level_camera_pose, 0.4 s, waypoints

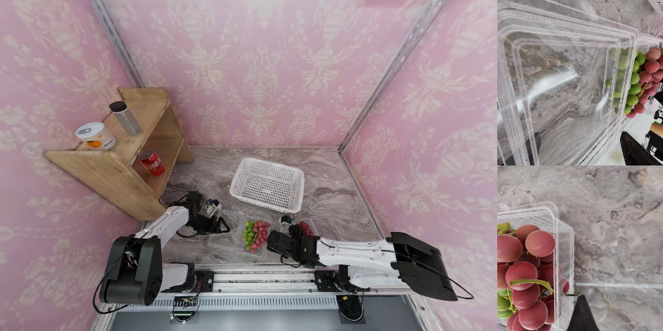R 102 764 194, -35 84 41, 88 45 -17, 0. L -122 741 233, 65 76 -5, 74 -65 -15, 78. Camera 798, 0 77 63, 100 0 0
R526691299465584541588545483000 L469685308565576495574435485078

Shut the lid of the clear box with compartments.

R526691299465584541588545482000 L474665308567574495573433486079
